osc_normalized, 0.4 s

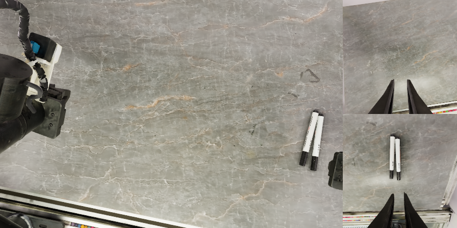R 276 -338 109, 13 -1 -99, 0 -100 1, 20. L 299 223 211, 51 -8 -86, -15 -99 0, 24. Camera 233 9 748, 13 2 -99, 20 -98 1

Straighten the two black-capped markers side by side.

[0.025, 0.004, -0.063, 0.002, 0.014, 0.010, 0.48, 0.000, 0.000, 0.000, 0.000, 0.000, 0.000, 0.48]
